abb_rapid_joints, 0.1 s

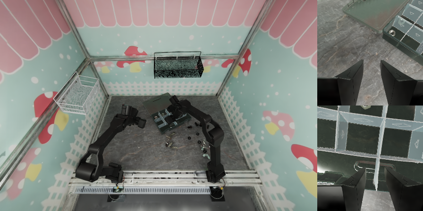R joints 29 118 97 -55 -1 -7, 396 -88 88, 20 13 -97, 58 -81 2, 26. L joints -13 78 54 -25 8 8, 355 195 156, 61 -29 -74, -42 -91 1, 23. Camera -128 38 895, 64 0 -77, -1 -100 0
T_ROB_R: MoveAbsJ [28.7,118.1,97.0,-55.1,-0.5,-7.1], vmax, fine, tool0;
T_ROB_R: g_MoveTo 26.1;
T_ROB_L: MoveAbsJ [-13.5,77.7,54.2,-24.7,7.6,7.8], vmax, fine, tool0;
T_ROB_L: g_MoveTo 23.4;

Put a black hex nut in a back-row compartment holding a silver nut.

T_ROB_R: MoveAbsJ [26.4,108.5,83.0,-55.9,-0.6,-13.9], vmax, fine, tool0;
T_ROB_R: g_MoveTo 28.2;
T_ROB_L: g_MoveTo 24.0;
